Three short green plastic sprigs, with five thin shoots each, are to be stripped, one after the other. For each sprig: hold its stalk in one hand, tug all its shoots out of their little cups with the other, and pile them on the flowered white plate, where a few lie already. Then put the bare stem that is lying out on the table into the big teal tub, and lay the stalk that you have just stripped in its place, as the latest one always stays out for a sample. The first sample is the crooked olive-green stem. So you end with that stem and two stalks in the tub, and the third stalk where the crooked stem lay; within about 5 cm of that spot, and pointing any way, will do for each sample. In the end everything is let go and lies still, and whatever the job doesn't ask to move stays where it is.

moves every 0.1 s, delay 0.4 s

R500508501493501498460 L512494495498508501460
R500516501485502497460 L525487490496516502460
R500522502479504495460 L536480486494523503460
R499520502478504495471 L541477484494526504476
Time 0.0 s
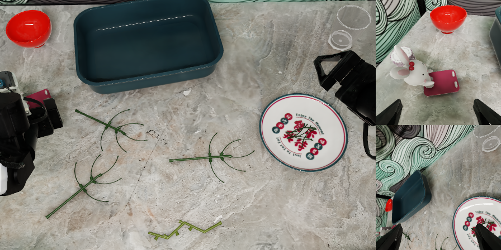C563 R565626340476552582576562483094 L410666345469554579594507532093

R499520499477504495481 L543483481491528504486
R500522498476505494495 L544488480489528505500
R500524496475505494500 L546490482489529505500
R500525495475505494500 L547488484491529505500
R501525494474505494500 L547490485491529505500
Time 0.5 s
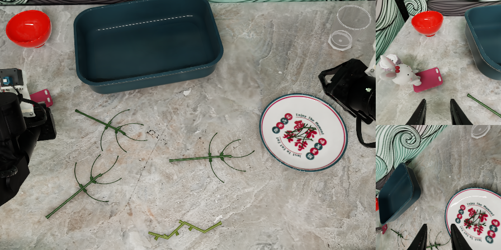C563 R565635342481571568578553467027 L421659341487556582599510509031

R501524493474505494500 L547492484492528504500
R501524493474505494500 L548495486493528504500
R501524491474505494500 L548497487493528504500
R501525490473505494500 L547499488494528504500
R501524489472505494500 L547502490494528504500
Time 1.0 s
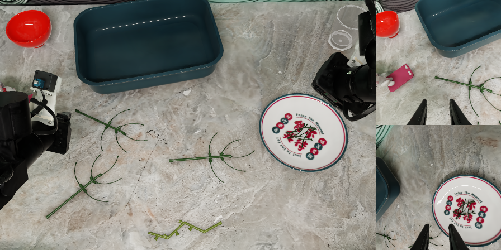C563 R565645343490590542579533448027 L439657334514568572594514470031

R500524488472505494500 L547505490493528503500
R500524486471505493500 L547505490493528503500
R501516484478504495500 L547503490494528503500
R501508482485503496500 L548502489494528503500
R502500481490502497500 L548503488494528502500
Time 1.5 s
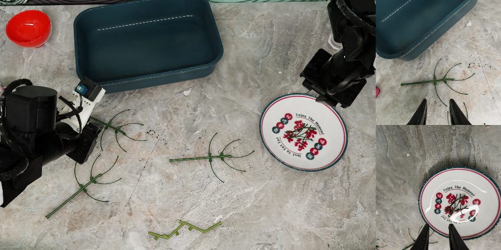C563 R565654345496598517577514438027 L455659329531575559580513441031

R501497485493501498500 L547504488494528502500
R500497488495501498500 L546505487493528502500
R500497490495500499500 L545505487493528502500
R500497492496500499500 L532501489495521501500
R500498495 L528501488495519501500
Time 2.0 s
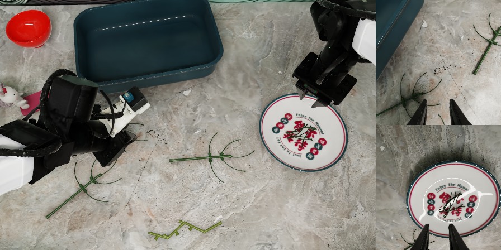C563 R565659343500600502576502435027 L472662326544581538555509417031

R500500497 L525501488495518501500
R500502498 L528502489495518501500
L522502489496515500500
L518501489496512500500
L515500491496511500500
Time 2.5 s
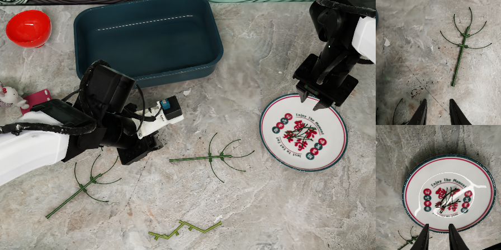C563 R565658341501600499575499434027 L485664323549584520531505405031

L515499492496510500500
L514499492496509500500
L513500491496509500500
L513499492496508500500
L512500492496508500500
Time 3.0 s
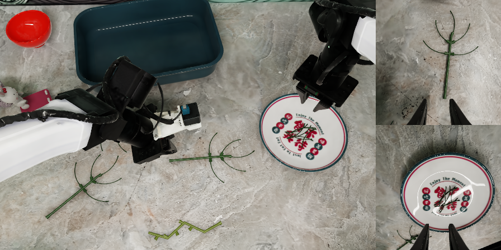C563 R565658340501600498575498434027 L492666322550586510517502401031

L510499492497507500500
L507499493497505499500
L505498493497504499500
L504498494498503499500
L504498495498503499500
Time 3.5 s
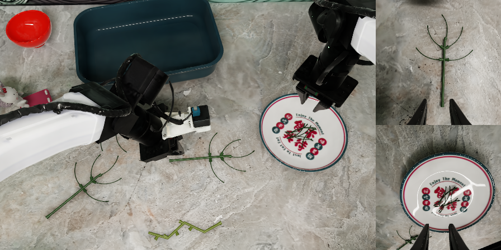C563 R565658340501600498575498434027 L495666321550587506510501401031

L504498495498503499500
L503498496498502499500
L502499497
L501499498
hold
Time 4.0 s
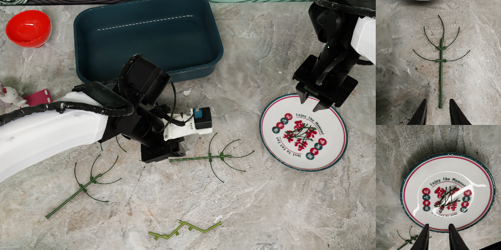C563 R565658341501600498575498434027 L496666320550586504508499400031

hold
hold
hold
L500515501
L500530501
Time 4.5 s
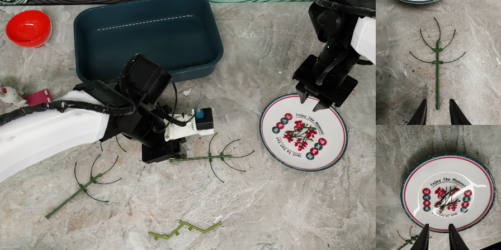C563 R565658341501600498575498434027 L496666319551586502507498400031

L500530501
L499532499
L501526502
L501521503503501498500
L500519501
L500514501
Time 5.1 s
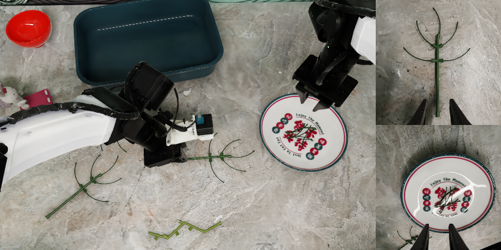C563 R565658341501600498575498434027 L496674319549587500507496400031

L500512500
L499510500501500499486
L498508498500500500486
L498506498500499500493
L497506498
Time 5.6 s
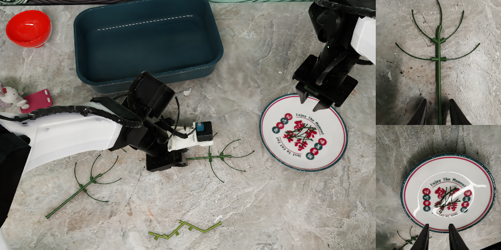C563 R565658341501600498575498434027 L497680320550586501506498400031

L497506497
L497506497
L496505497500500501483
L496505497499500502483
L495505495498499502495
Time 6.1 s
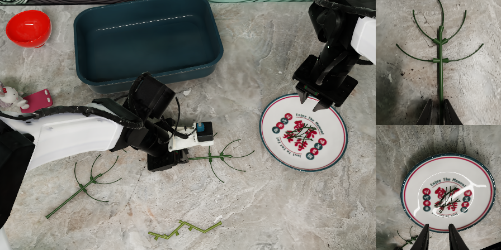C563 R565658341501600498575498434027 L497680320551586502506499400017

L495505495498499502500
L495505495498499502500
L495505495498500503500
L495490495498499503497
L496475495498499503497
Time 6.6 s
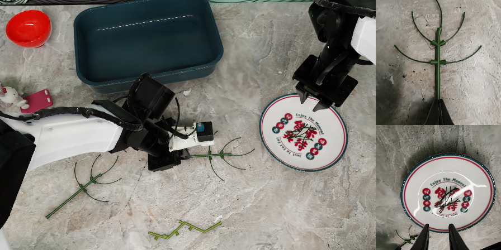C563 R565658341501600498575498434027 L498680321553585503506500400004

L496471495498499503497
L504467497500496501497
L514464502503493498497
L521465506506485496497
L524467509508479494497
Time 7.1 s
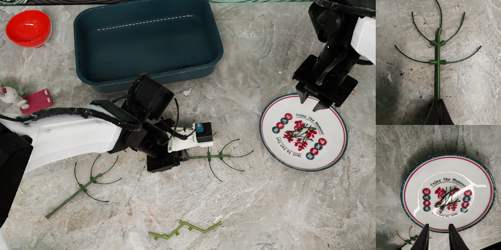C563 R565658341501600498575498434027 L496679318550587500506496400004

L525471511510474493497
L523476512510471492497
L524478515511469491497
L525476518512468490497
L526473520513467489497
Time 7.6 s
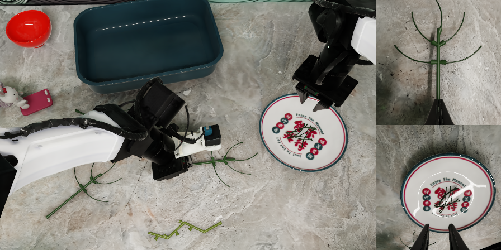C563 R565659341501600498575498434027 L501675312547588507522496402004

L527471520513467488497
L526471520513466488497
L525473519513466488497
L523476518512466489497
L524478518512466489497
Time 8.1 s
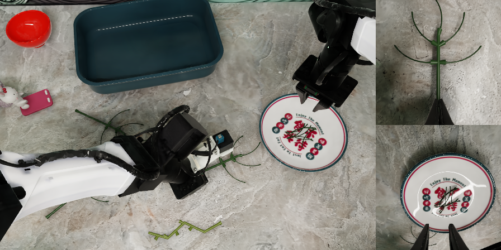C563 R565659341501600498575498434027 L508676310543586527551502414004

L526478519512466488497
L526475520512466488497
R489502492500507500500 L525475518512466488497
R478504485500515500500 L523476516512465489497
R468505479501521500500 L521476514512465489497
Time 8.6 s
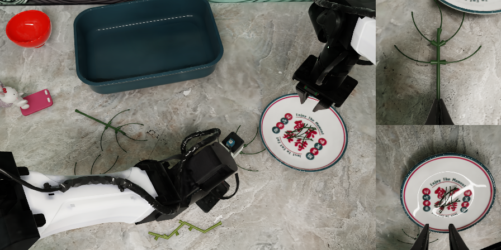C563 R565659341501600498575498434027 L515677308535582545574506433004

R463498480504524500500 L519477513512466489497
R475490491506520501500 L511477514510474491497
R479488495507520501500 L504478514509481493497
R481490495507519501500 L500478514508488495497
R480493491505518501500 L502479514508492496497
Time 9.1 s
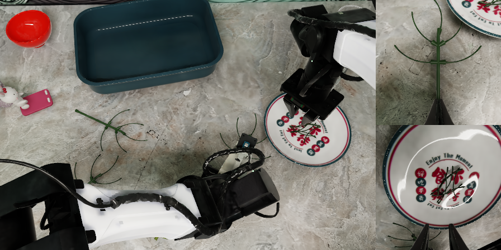C563 R557664333502600492566492426027 L524676307522577560592504462004

R482491493505514501500 L504480512507494497497
R485490496505513502500 L505481511507495497497
R489490498505512502500 L504484510506496497497
R489490497504510502500 L501491506504498499497
R489490497504509502500 L500496503
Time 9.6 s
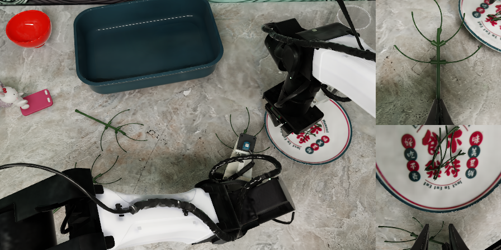C563 R549665328502600494551494414027 L524675309516574565596502474004

R489490497504508502500 L501497502
R489491496504507502500 L501498501
R489490496504507502500 L502498500
R491490498504505502500 L502498500
R494489500504504502500 L502498500
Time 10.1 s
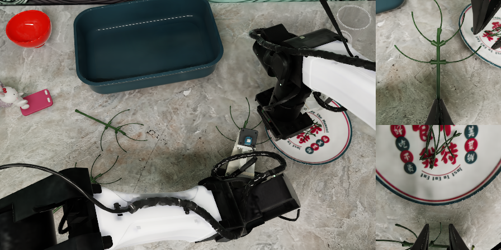C563 R545665327502600495541494409027 L525671311515570570597502477004

R497489501504503502500 L501498500
R497489501504502502500
R497489501503501502500
R497489501503501502500
R497490501503500502500
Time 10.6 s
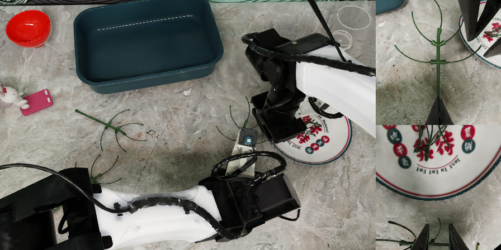C563 R543666326502600495536495407027 L525671311515570570597502477004

R498493500
R498497500
hold
hold
hold
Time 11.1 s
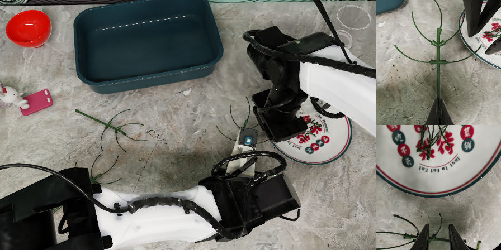C563 R543663326501600498535498406027 L525671311515570570597502477004

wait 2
R499512498
R498523496499501499500
R498527495
R497526496
R498519501500501500490
R499515502500501500490
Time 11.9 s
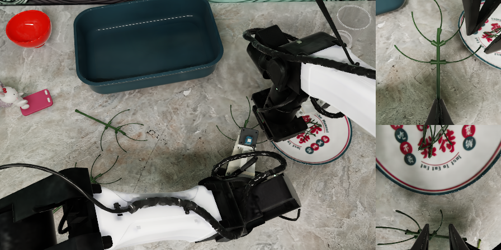C563 R542666325500600498535498407027 L526671311515570570597502477004

R500511502500501500478
R501510500499501499483
R505510499
R508509498
R513509497
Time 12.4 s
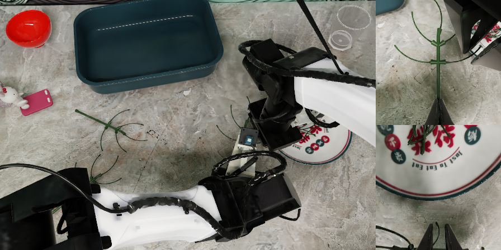C563 R541669324500600499535500406004 L526671311516570570597501477004

R517508496
R522506495 L500498503
R527503496 L499496504503498500497
R539503504500500496498 L498496505503497500497
R548503512500499495498 L497497504503497500497
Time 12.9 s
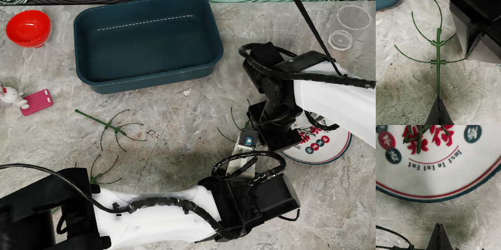C563 R542671323498600498535499406003 L526672310517572567597501475004

R549503518500499495498 L499498502
R544504520500496496498
R540506521500495497498 L502502499
R532506519500495498498 L502502498
R525506516500496498498 L502502498
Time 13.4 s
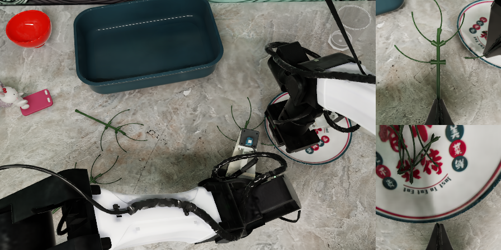C563 R554672325498600498531499405003 L526671311515569570597502477004

R519507515501496498498 L502502498
R513507513501496498498 L502502498
R509506510502497498498 L502502498
R507504508502498498514 L502501498
R506502507502498498514 L502501499
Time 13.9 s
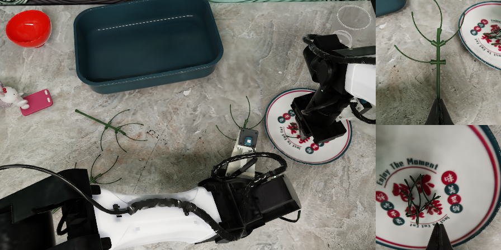C563 R565675330499600497533497406003 L525671311515569571597502478004

R506486511501499498511 L501501499
R506470516
R506472516
R507483508
R508499495495499498500
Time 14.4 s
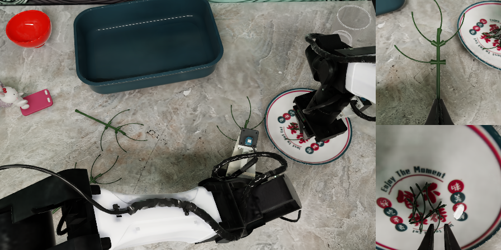C563 R566675331499600498534498406016 L526671311516570570597501477004

R509503492495499498500
R508503496496499498500
R507503498498499498500
R505502499
R503500501
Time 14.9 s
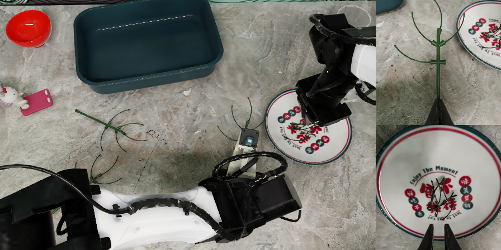C563 R566668336499600500534501406016 L526671311516570570597501477004

R502500501
R501500501
R501499502
hold
hold
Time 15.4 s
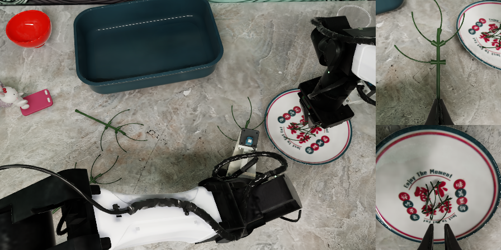C563 R567668335500600498535498406016 L526671311516570570597501477004

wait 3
R506500513
R514501527
R514501527
R516502527
R516501525
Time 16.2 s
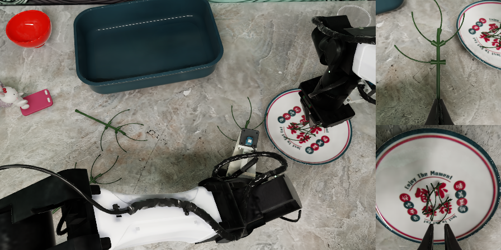C563 R569668337500600498535498406016 L526671311516570570597501477004

R517501530
R519502532
R520502531497499500500
R517501528497498500500
R517502527497498500500
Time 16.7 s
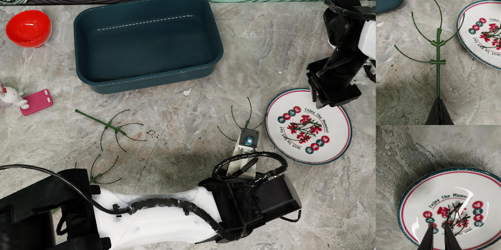C563 R576669352500600500534500406016 L526671311516570570597501477004

R517503523496498500500
R512511516496498500500
R508520507496499501500
R501526495495499501500
R498527495497499501500
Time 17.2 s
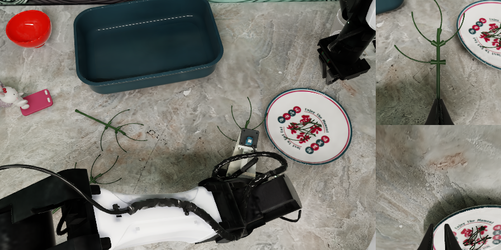C563 R584669367500600501534501406016 L526671311516570570597501477004

R495521494
R493514494
R490505495
R489497496503500500500
R489491497505500500500
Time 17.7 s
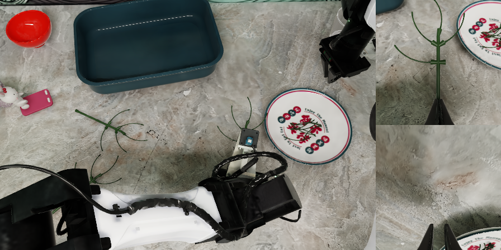C563 R586677367500600496534496406016 L526671311516570570597501477004

R487488496504500500500
R486488495504500500500
R486488495504500501500
R486488494504501501500
R486488494503501501500
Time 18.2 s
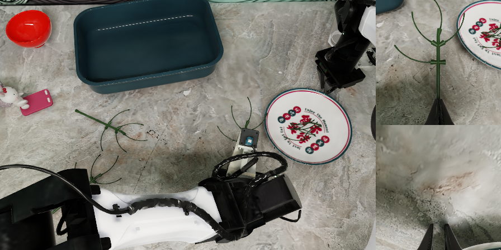C563 R585682364500600494535494406016 L526671311516570570597501477004

R487488496503501501500
R488488497503501501500
R491484498503501501500
R493480500503501501500
R493469500503500501500
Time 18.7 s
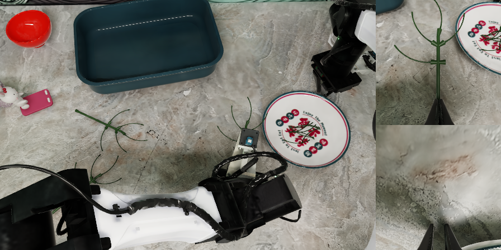C563 R583682362501600495535495406016 L526671311516570570597501477004

R493458500503500501500
R482453494504495501500
R471452486504490501500
R468459481503488501500
R464466477502485501510
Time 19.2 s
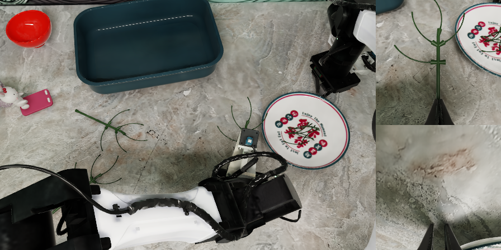C563 R582678362501600494535494406016 L526671311516570570597501477004

R464474475501484501510
R466479474500485501506
R463480474500484502500
R461481474501483502500
R463483475502484502500
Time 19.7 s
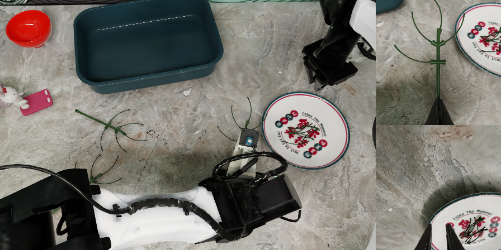C563 R572668357502600497547497412025 L526671311516570570597501477004

R461484474502484502500
R460484476503483502500
R463485479503484502500
R464486479503485503500
R467487480503486503500
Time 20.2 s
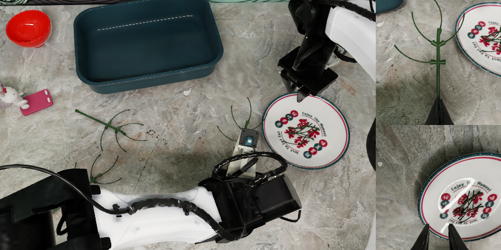C563 R558664348503600495564495424026 L526671310516570570597501477004

R476488484503490503500
R486491488503494503500
R495495491503497503500
R496500491502498503500
R494503492503499503500
